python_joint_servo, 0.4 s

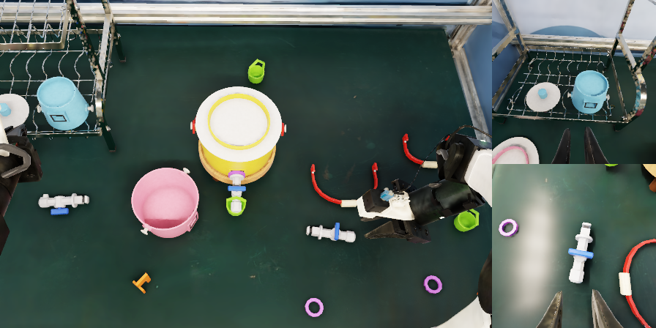R joints -15 102 59 -65 -37 -114, 249 -269 69, -7 64 -76, 100 5 -4, 30. L joints 5 68 35 8 1 0, 378 332 188, 90 6 -43, 7 -100 1, 14. Camera -4 4 866, 43 -6 -90, -3 -100 5
right.servo_j([-0.259, 1.774, 1.027, -1.135, -0.644, -1.988])
right.gripper.move(0.030)
left.servo_j([0.080, 1.190, 0.615, 0.137, 0.020, -0.003])
left.gripper.move(0.014)

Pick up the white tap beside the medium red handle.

right.servo_j([-0.414, 1.763, 0.886, -1.027, -0.789, -2.026])
right.gripper.move(0.031)
